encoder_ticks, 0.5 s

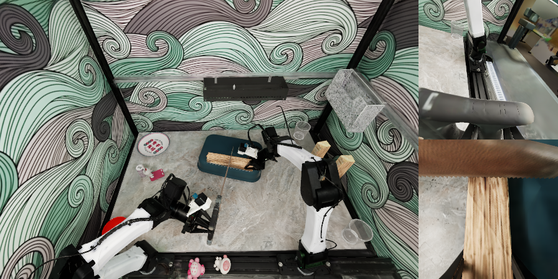R joints 10 116 88 -46 -34 -60, 413 -126 96, 14 58 -80, 97 -24 0, 45. L joints -35 57 32 -24 68 24, 83 52 192, -35 -90 -27, -90 24 37, 27. Camera -141 35 897, 67 3 -74, 1 -100 -3
2167,3365,3050,1526,1666,1361,45,1654,2693,2413,1779,2826,2320,27

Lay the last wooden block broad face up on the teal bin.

2167,3365,3050,1526,1666,1361,0,1654,2690,2453,1772,2799,2324,0
